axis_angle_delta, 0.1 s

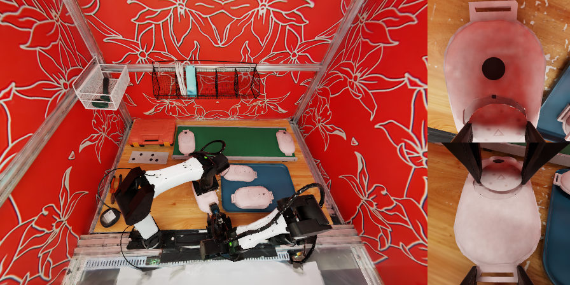R 87 40 57, 81 30 -50, 35 -93 2, 37. L 182 73 94, 6 2 -100, 34 -94 0, 49. Camera -150 61 856, 63 -4 -78, -3 -100 2

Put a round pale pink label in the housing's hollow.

right rotation: -0.40 -0.92 0.06 0.2; gripper: 2.4
left position: -0.1 0.3 0.3; rotation: 0.62 -0.69 0.37 1.4; gripper: 3.9
